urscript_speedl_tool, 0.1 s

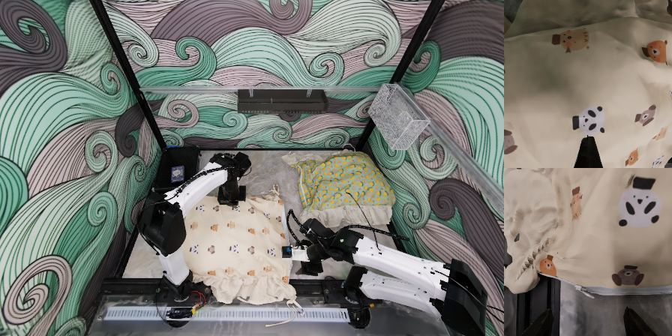R 159 802 235, -46 89 -2, -2 2 100, 64. L -75 716 428, 5 100 1, 100 -5 -2, 0. Camera 866, -1 75 66, 100 1 0

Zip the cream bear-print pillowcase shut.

speedl(in_tool([-0.003, -0.005, 0.000, 0.00, 0.00, 0.00]), a=5) # right
rq_move(79) # right
speedl(in_tool([0.011, 0.017, 0.019, 0.00, 0.00, 0.00]), a=5) # left
rq_move(255) # left
